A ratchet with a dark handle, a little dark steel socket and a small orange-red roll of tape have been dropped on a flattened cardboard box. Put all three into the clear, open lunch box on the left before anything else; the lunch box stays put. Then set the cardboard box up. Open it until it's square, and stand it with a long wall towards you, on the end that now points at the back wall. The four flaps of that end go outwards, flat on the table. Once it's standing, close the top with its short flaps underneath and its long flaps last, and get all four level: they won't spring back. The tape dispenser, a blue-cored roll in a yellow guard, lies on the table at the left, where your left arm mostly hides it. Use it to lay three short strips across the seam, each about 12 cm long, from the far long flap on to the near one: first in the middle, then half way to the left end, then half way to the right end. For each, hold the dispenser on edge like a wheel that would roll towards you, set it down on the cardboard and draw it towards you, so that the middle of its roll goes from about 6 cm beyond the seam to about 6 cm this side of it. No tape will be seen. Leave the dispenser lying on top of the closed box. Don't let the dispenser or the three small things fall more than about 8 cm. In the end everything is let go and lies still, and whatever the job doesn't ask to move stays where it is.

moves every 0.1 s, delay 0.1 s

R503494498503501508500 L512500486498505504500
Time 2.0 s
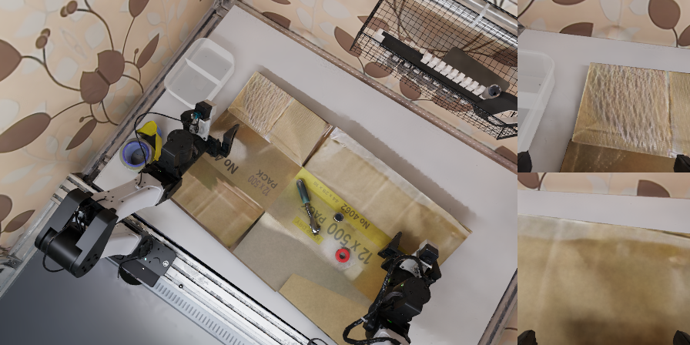C578 R600746257551542575584496445092 L475737339552537577585490447092

R507487496506501517500 L524501473497509508500
R509479490510502529500 L542500452495516514494
R510470487515503538500 L551497442494520518494
R500478475516501545500 L554497437494521521493
R490491465515499550500 L551502435493520524500
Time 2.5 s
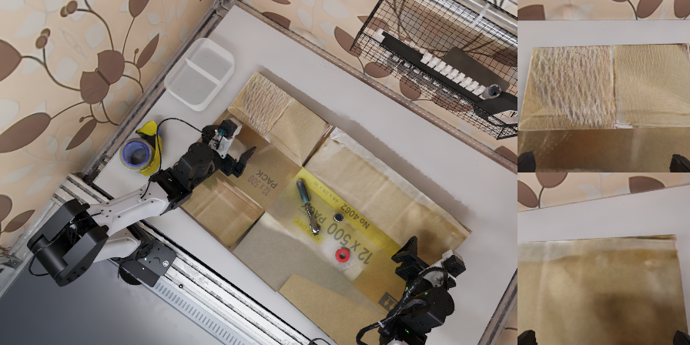C578 R606737252543544578577527442092 L494736320563549560570497429085

R481501457515497553500 L547509434492520527494
R476501456516496554500 L545512434492520528495
R474497456518496554500 L544515435491520529494
R473492457520495553500 L542516434492520529500
R473488461520495549500 L542514433492520529494
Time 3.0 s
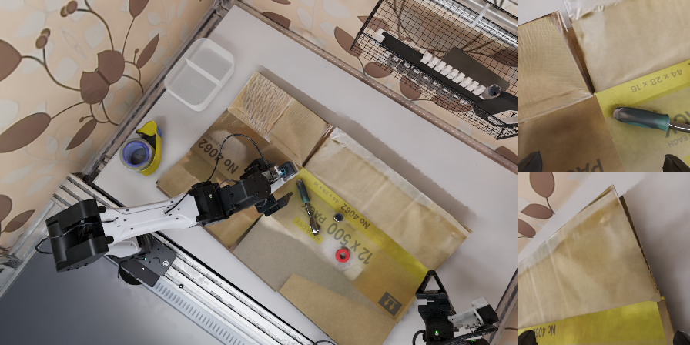C578 R607738230521549585541575447092 L519736292562571534542506410076

R473488465520494546500 L542512432492520529495
R472490475517493538500 L541511432492521529493
R473489482515494530500 L539511431491522529495
R475488493512495519500 L533512434491522528495
R481487499509496511500 L526513437492521527500
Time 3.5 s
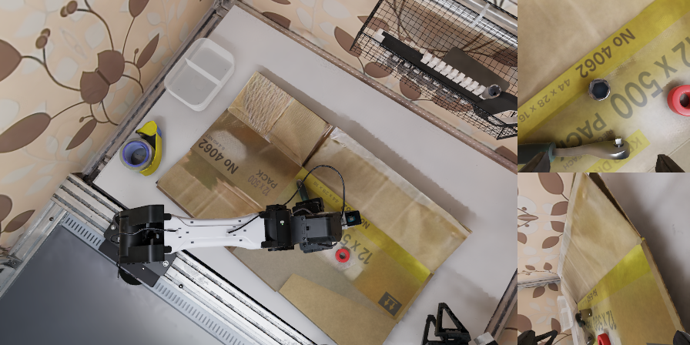C578 R603738218501540592504592460092 L545737265547588512514506401066

R487488502507497506500 L512513450493518524500
R493490502506498503500 L502512461495514522500
R496491502505499503500 L488511478496509518500
R497492502504499503500 L484508489498505513500
R498493501503500502500 L480508495499503511500
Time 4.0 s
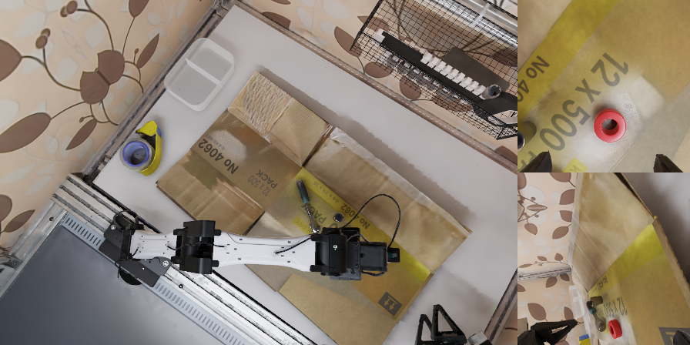C578 R600736218497536593502593464092 L554739252532595501497502400065

R499495501 L486505496499502507500
R499498500 L491503496499502505500
L494502496499502504500
L495502496499502503500
L498502497
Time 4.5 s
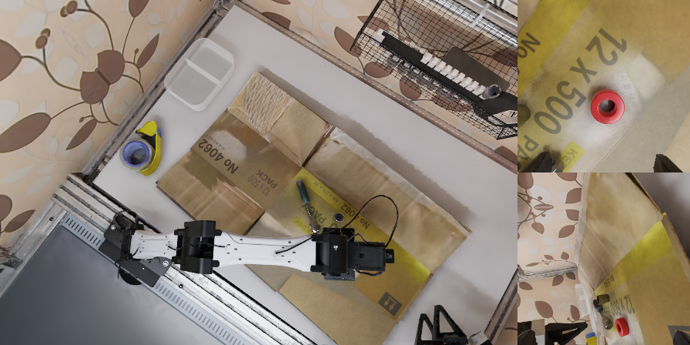C578 R600735218497534594501594466092 L551739251527596500496501400065

L498503498
L500503498
L501501499
hold
hold
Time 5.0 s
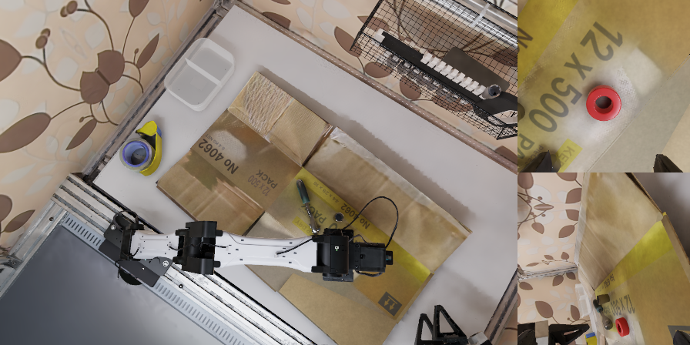C578 R600735218497534594501594466092 L550741250525597499495500400065

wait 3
L503511500
L506522500
L509535500
L510545499
L510545499
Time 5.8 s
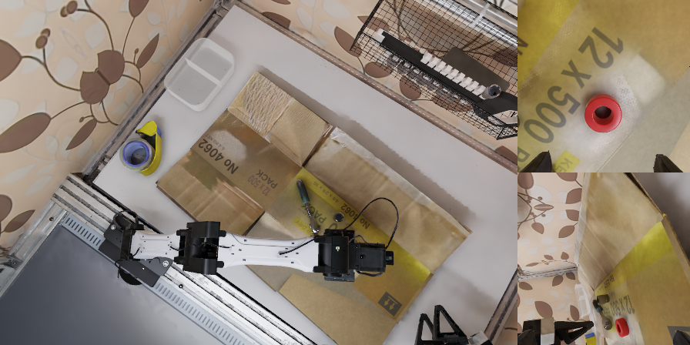C578 R600735218497534594501594466092 L552747250525597499495500400065

L510539499
L509526499500500498495
L507517500500500498495
L504510500500500498494
L502509500500500499494
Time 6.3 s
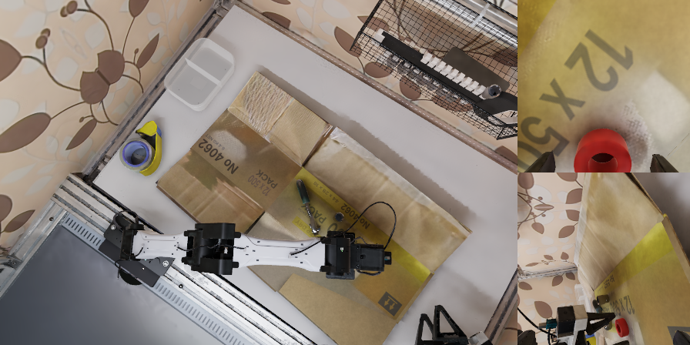C578 R600734218497534594501594466092 L555756250526596499495500400059

L499509500500500501494
L498508500500500501494
L498507500500500501494
L498506500500500501494
L498506500500500501494
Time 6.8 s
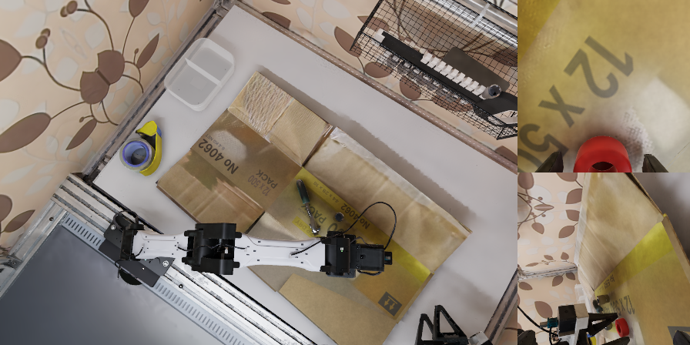C578 R600734218497534594501594466092 L555757250527596499495500400048

L498505500500500501494
L498504500500500501494
L499502500500500501494
L500501500500500500494
L500500500500500500494
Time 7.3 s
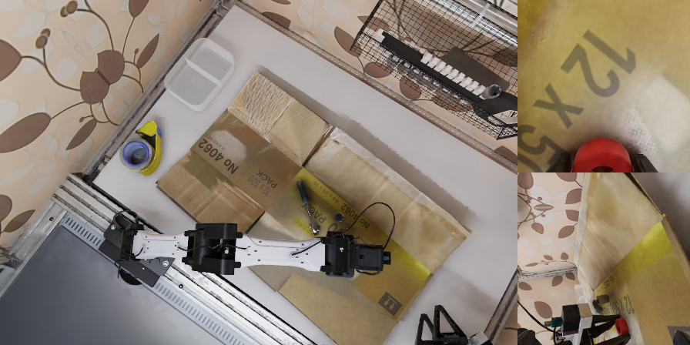C578 R600735218497534594501594466092 L555759250526597499495500400038

L500499500500500500494
L500499500500500500494
L500499500500500500495
L500499500500500500495
L500499500500500500507
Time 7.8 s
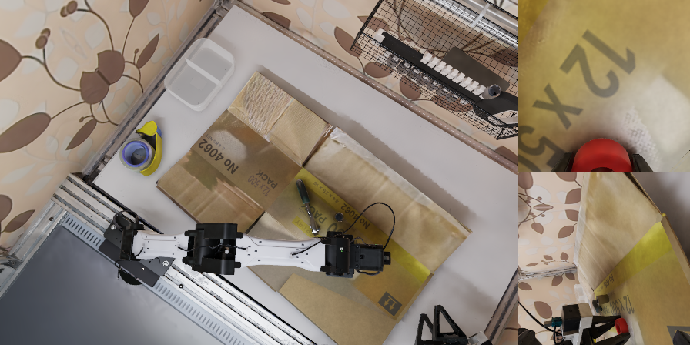C578 R600735218497534594501594466092 L555759250526597499495500400035

hold
hold
hold
L497481500501497500500
L494463501501495499500
L487444509501491498500
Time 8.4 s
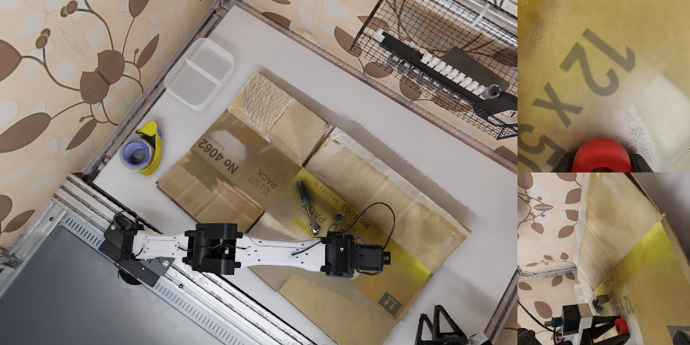C578 R600735218497534594501594466092 L554758250524597499495500400035

L481428518501487496500
L469432542502484494500
L461442562502482492500
L453462583503480493500
L455477592504480493500
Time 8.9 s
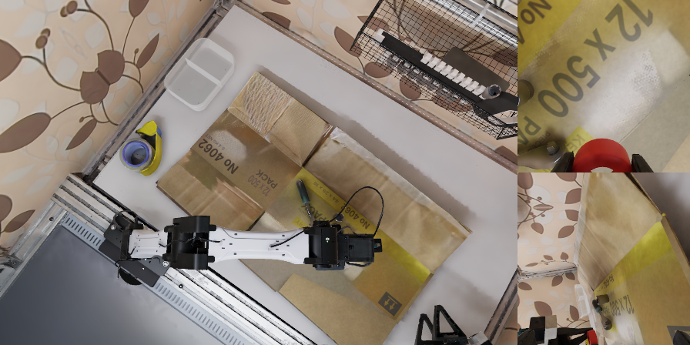C578 R600735218497534594501594466092 L540742262524597502510499400035

L459485590504482492500
L461485584505484491500
L462481582505486490500
L462479582506487490500
L461479583506487490500
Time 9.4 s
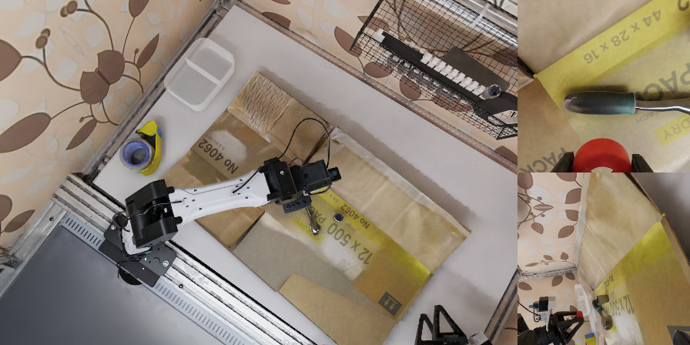C578 R600735218497534594501594466092 L521742297524596510535501406035

L459482582505488491500
L458483579505488492500
L457484578505489492500
L456484577505489492500
L456484577505489493500
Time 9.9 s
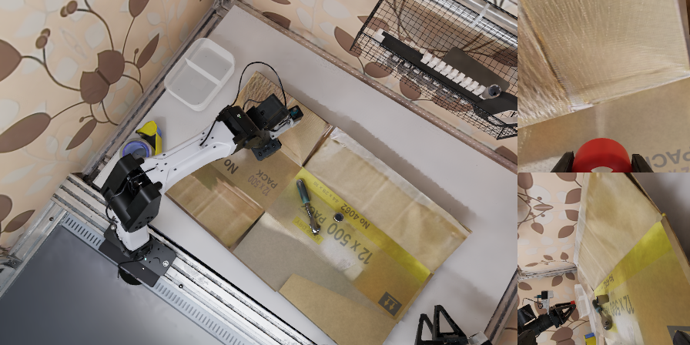C578 R600735218497534594501594466092 L501741330526595518554502416035

L458485579505489493500
L460487582505489494500
L459492581504489495500
L456493579503489496500
L456493576502489496500
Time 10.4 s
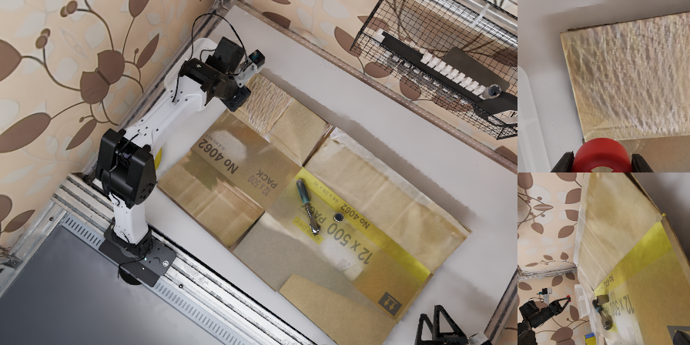C578 R600735218497534594501594466092 L482740363526593528570502428035

L455493574502488496500
L461500561501490497500
L467507548500491498500
L479518526497495499500
L488524514496498500500
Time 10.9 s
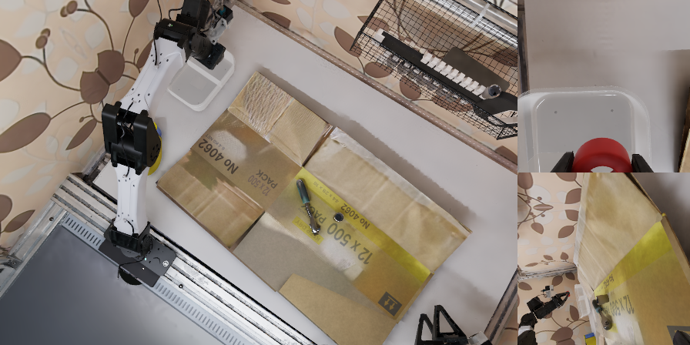C578 R600735218497534594501594466092 L467743389523591533580501440035

L495529505496500501500
L498530504497500502500
L499527504498500502500
L498527505499500502500
L497523505
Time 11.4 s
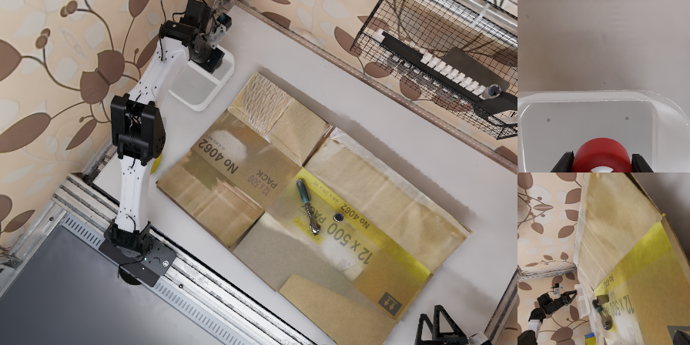C578 R600735218497534594501594466092 L466756388521594526580499440035

L497519504500500502500
L497510504
L498504505
L498499506
L498497506
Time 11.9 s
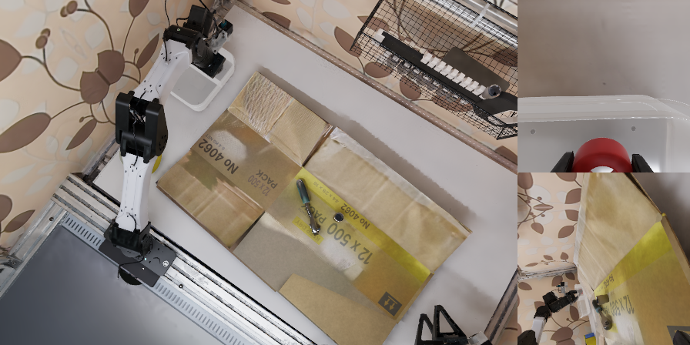C578 R600735218497534594501594466092 L466762388520595523579498439035

L498497506
L498497506
L498497506
L499497505
L499498504
L499498502
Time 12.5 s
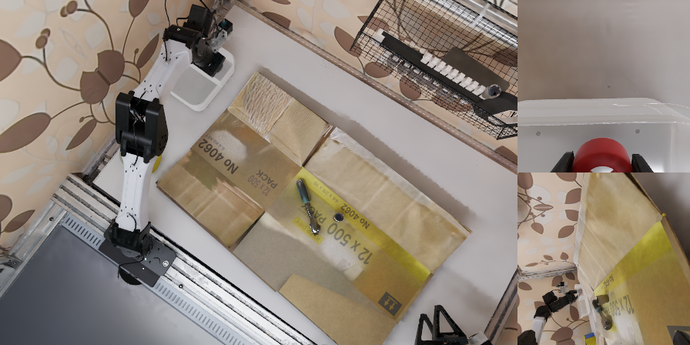C578 R600735218497534594501594466092 L466761389519595525580500439035

hold
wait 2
L500505500
L500510500
L500510499500500499514
L499510497499500500513
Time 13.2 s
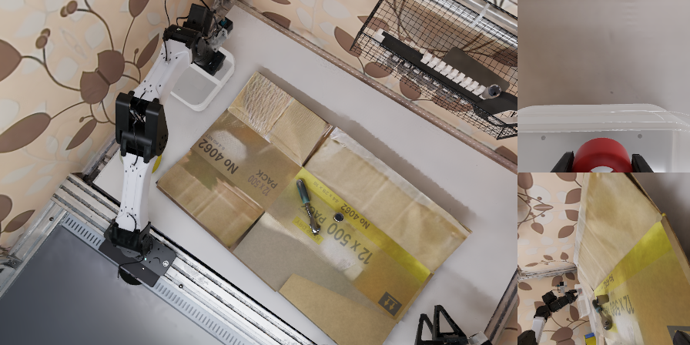C578 R600735218497534594501594466092 L466761391520594527580501439039

L499510495498500500508
L500506496
L499506495
L499506495
L499492495499500499500
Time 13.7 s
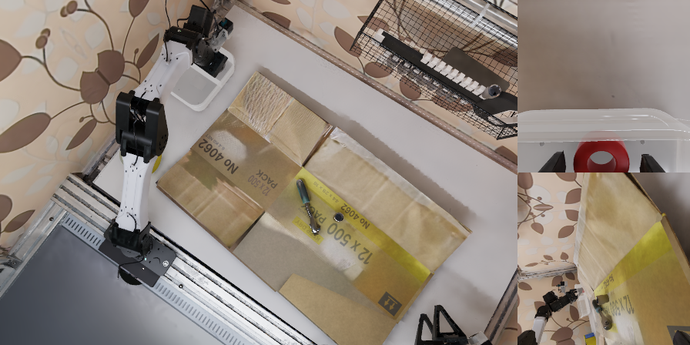C578 R600735218497534594501594466092 L466763390520594527580501439047

L500474497501500498500
L501450498504500496500
L501427499506500494500
L510415491509502493500
L518412483510504493500
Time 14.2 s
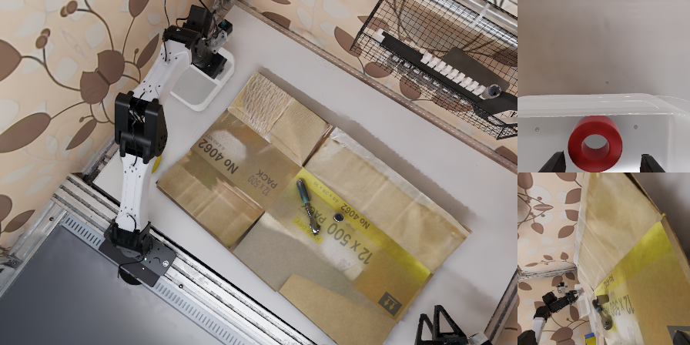C578 R600735218497534594501594466092 L466755389521594527579500439047

L533435457507509494500
L546463436503512496500
L558485422500515497500
L562488425501516497500
L558483433504514496500
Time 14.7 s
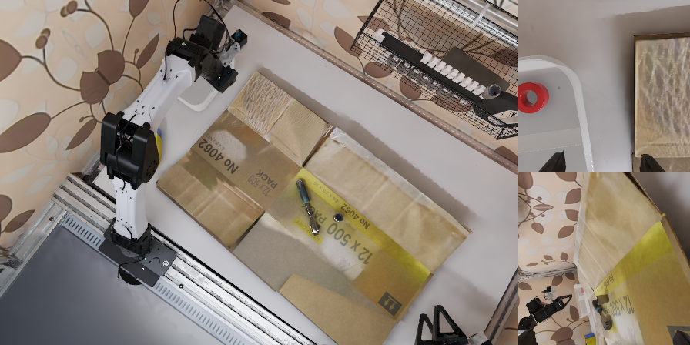C578 R600735218497534594501594466092 L481745364526594523568499426047

L554478437505512495500
L552478437506511495500
L552479436505511495500
L552483434504510496500
L551484434503510496500
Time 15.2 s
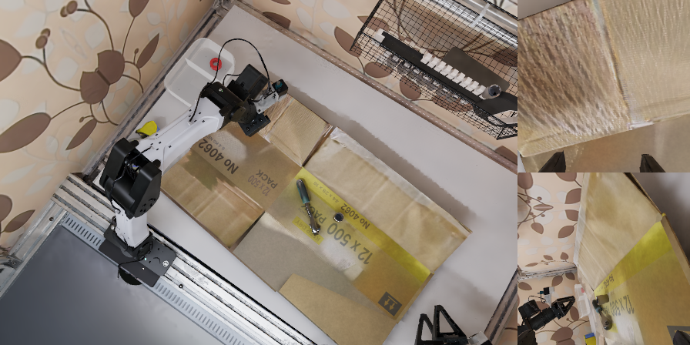C578 R600735218497534594501594466092 L503743335532593518549499413047

L550485434503509497500
L548485433503509497500
L548485433503509496505
L548486433502509496505
L549486434501509496500
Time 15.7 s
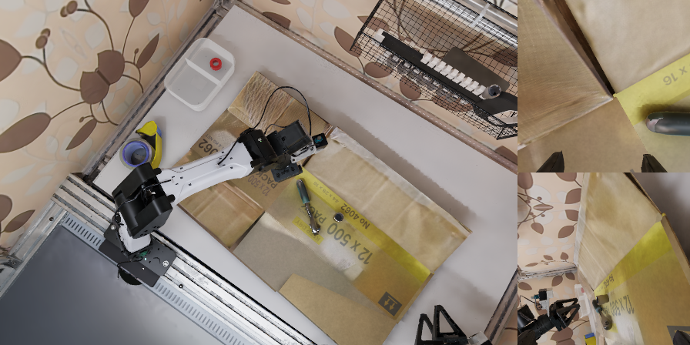C578 R600735218497534594501594466092 L524743304535593511530500405052

L552487436501509497500
L550491440501508498500
L543497443500507500500
L530498456500504501500
L521496469500502501500
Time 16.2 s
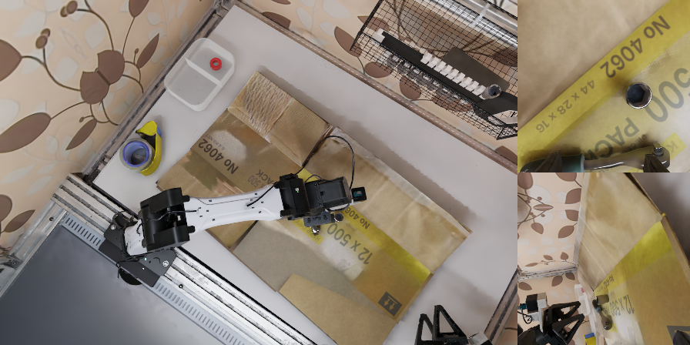C578 R600735218497534594501594466092 L544742277540592505513500401052

L510495486
L504494496
L500495502
L501495503
L501494503
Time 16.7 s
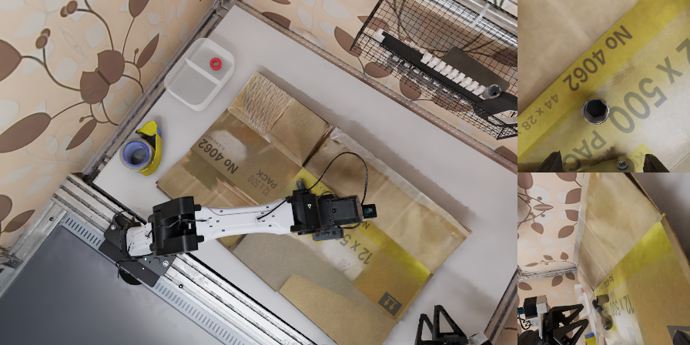C578 R600735218497534594501594466092 L546742273539592504511500401052

L502494502
L502495502
L501497501
hold
hold
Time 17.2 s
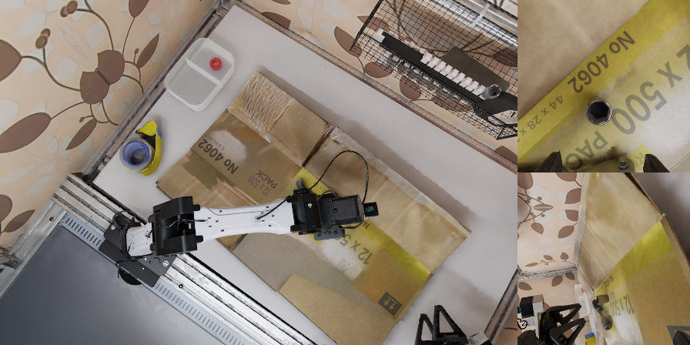C578 R600735218497534594501594466092 L547740274539592505513500401052

hold
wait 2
L504510502
L507520503
L512530504
L514535504
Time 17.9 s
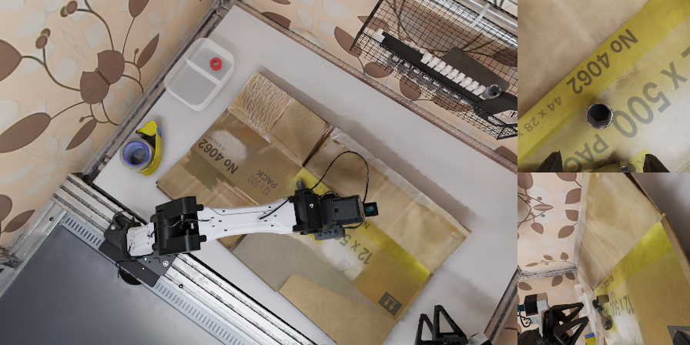C578 R600735218497534594501594466092 L548745274538592505513500401052

L514534504
L513531504
L510522504500500498496
L507514503
L504507503500500498494
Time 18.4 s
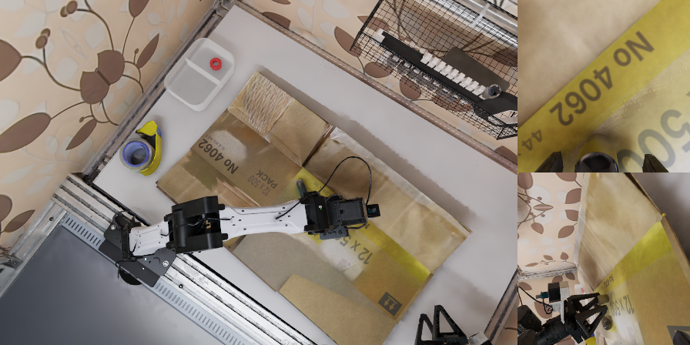C578 R600735218497534594501594466092 L552756274538592505513500401048

L502504503
L500504502500500500490
L499505502500500500490
L498505502500500500490
L498505502500500501490
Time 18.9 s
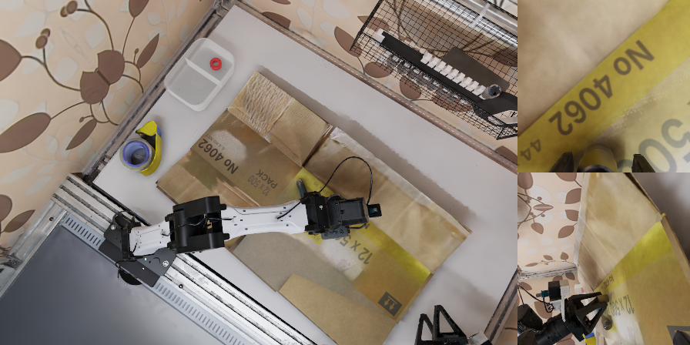C578 R600735218497534594501594466092 L553756275539592505513500401034

L499502501500500501490
L500500500500500500490
L500499500500500500490
L501498499500500500490
L501498500500500500495
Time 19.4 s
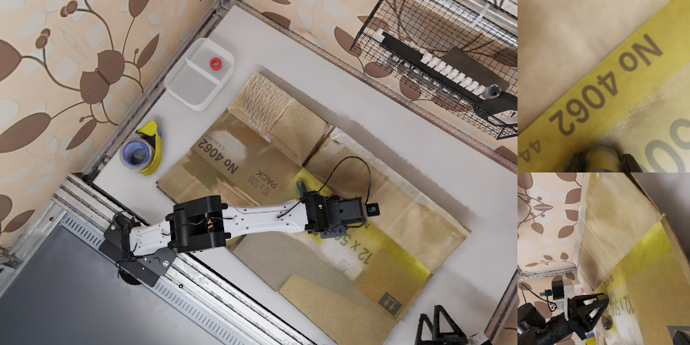C578 R600735218497534594501594466092 L553757275538592505514500401024

L501498500500500500495
L501498500500500500495
L501498500500500500505
L501498500
L501498500
L501498500
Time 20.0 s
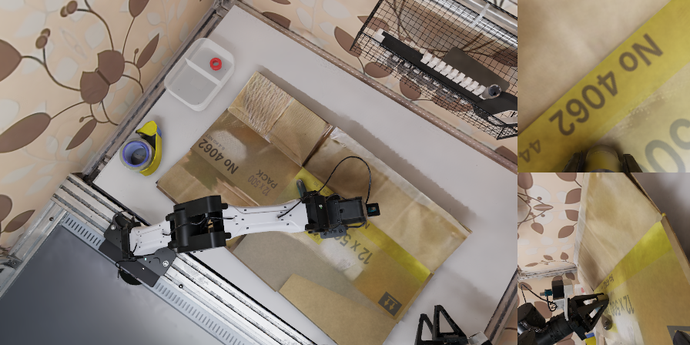C578 R600735218497534594501594466092 L553757275538592505514500401024

L501498500
L501498500
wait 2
L496482499500498499500
L492465498500496499500
L480447505499492500500
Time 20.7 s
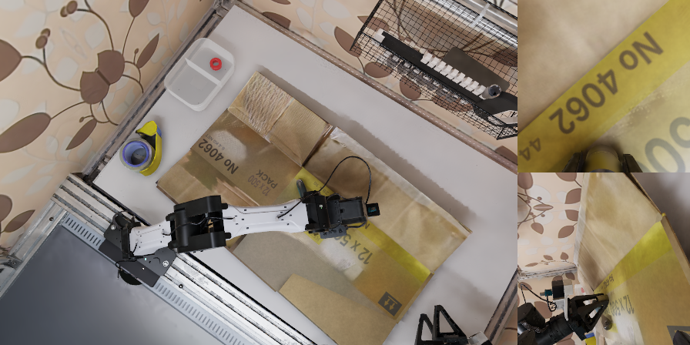C578 R600735218497534594501594466092 L552757275536593505515500401024

L471429512500489499500
L456434530500486498500
L444449549500484497500
L432474562500483500500
L427493564499483503500
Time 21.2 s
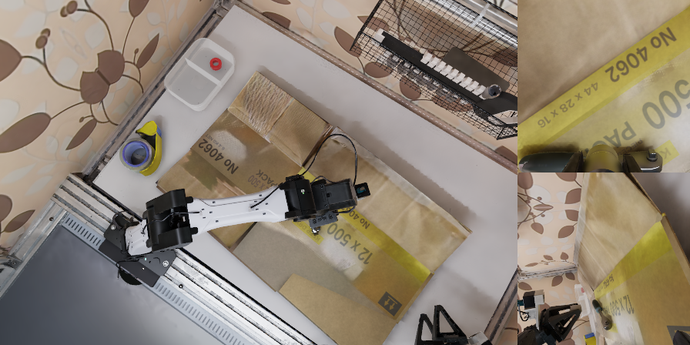C578 R600735218497534594501594466092 L536738288536593511531499405024

L432498560499485502500
L436495556499488501500
L439490556501489499500
L440488556501490497500
L439490554500490498500
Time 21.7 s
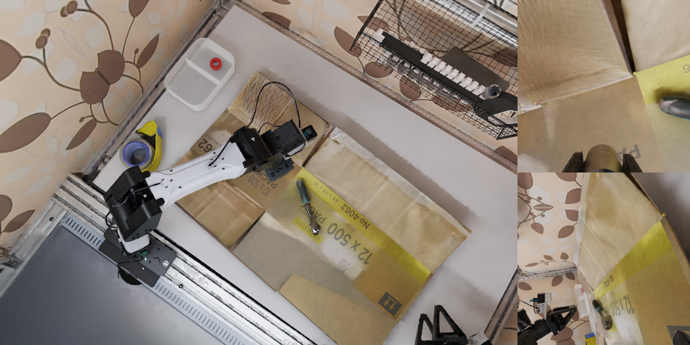C578 R600735218497534594501594466092 L508740316526595518554500416024

L439492553500491498500
L440493552499491499500
L439494550499492500500
L439494550499492500500
L442493552499492500500
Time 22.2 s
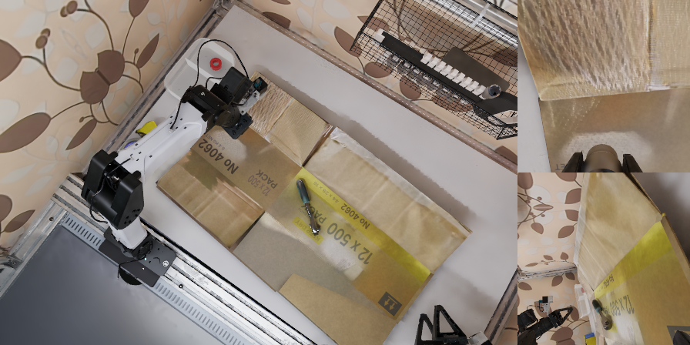C578 R600735218497534594501594466092 L481738342522595523571501429024

L444498554498491500500
L445502552497491500500
L453509542496493500500
L462513533497495500500
L480521518497499500500
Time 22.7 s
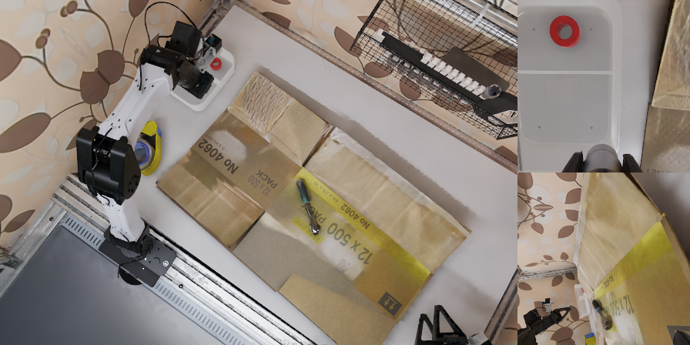C578 R600735218497534594501594466092 L457739366516595526583502444024

L493527509498502499500
L503532504499503498500
L506536503500503498500
L507539500499503498500
L508538500500503498500
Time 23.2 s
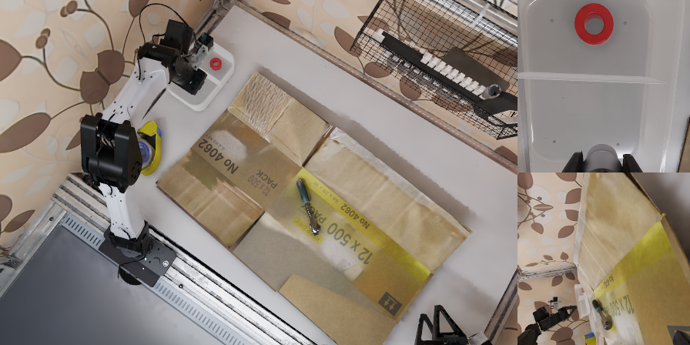C578 R600735218497534594501594466092 L454751369514596524583502444024

L508529501500502497500
L508521501501502497500
L507512500501502497500
L506508497500502498500
L505507495499502498500
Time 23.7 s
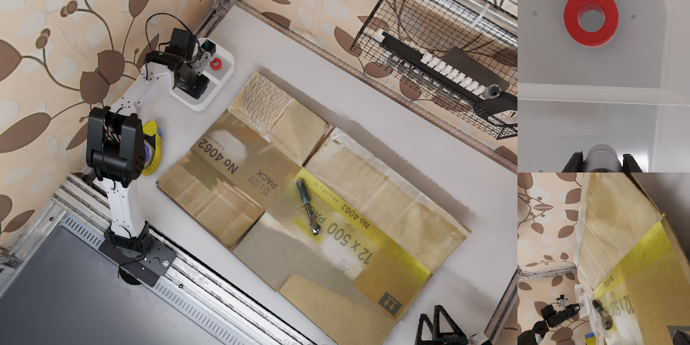C578 R600735218497534594501594466092 L455758371515596525583502444024

L505507494499502498500
L505507494498502498500
L505507493498502498500
L504505494
L503503496
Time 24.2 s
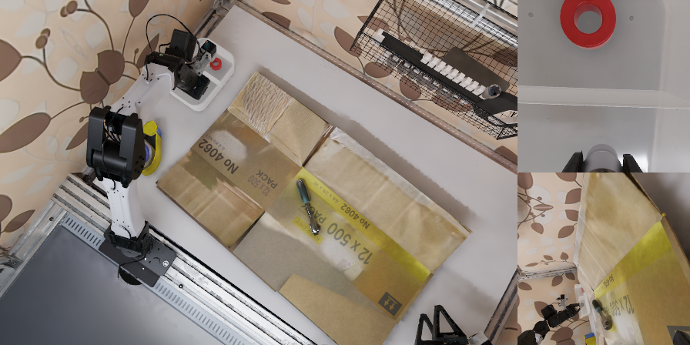C578 R600735218497534594501594466092 L455759370516596524582501443024

L502501498
hold
hold
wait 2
L500505500
L500510500
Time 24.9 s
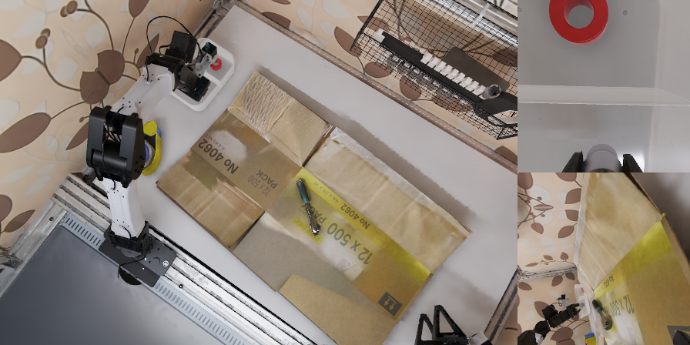C578 R600735218497534594501594466092 L456759370517596524582500443024

L500509500500500500514
L500507500500500501513
L500504500500500500509
L500503499
L500504498
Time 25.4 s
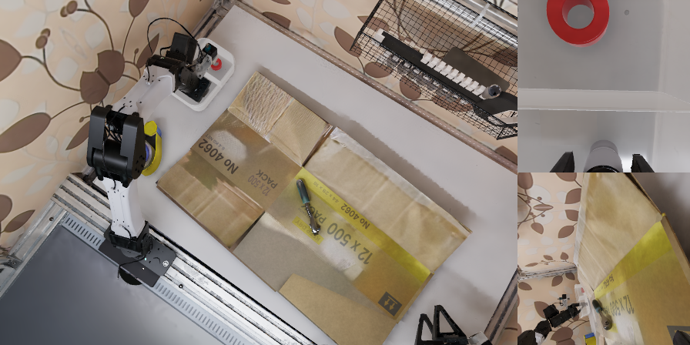C578 R600735218497534594501594466092 L456761370517595525582500443036

L500503498
L499488497
L498474496
L497450495
L497425497
L509422484501496499500
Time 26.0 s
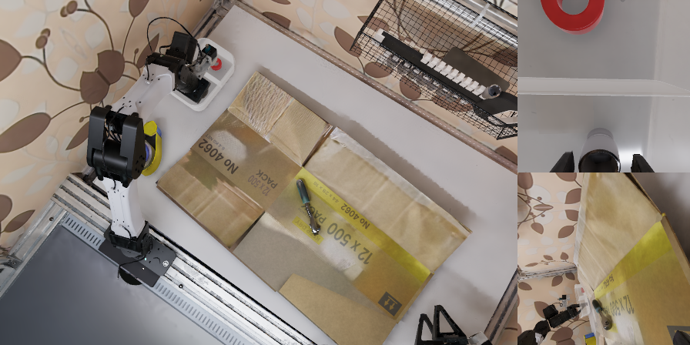C578 R600735218497534594501594466092 L456756369516596521582499443036

L520430467499492497500
L537457442494486496500
L549478428491481496500
L552493422489476497500
L550494426491472497500
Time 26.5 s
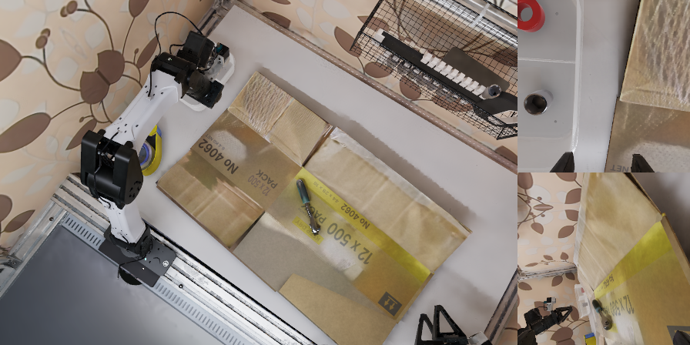C578 R600735218497534594501594466092 L473741348519597517586491449036

L548491433494469497505
L547488435495467497505
L549487437496467497500
L549489437496466497500
L547491437496466498500
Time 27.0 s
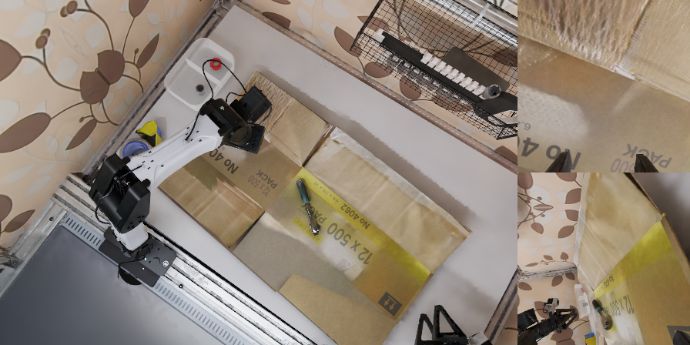C578 R600735218497534594501594466092 L498742318519598511595485474040

L546491438497465498500
L548492441498465498500
L551495442498465498505
L547497447498467499506
L542498451498468500500
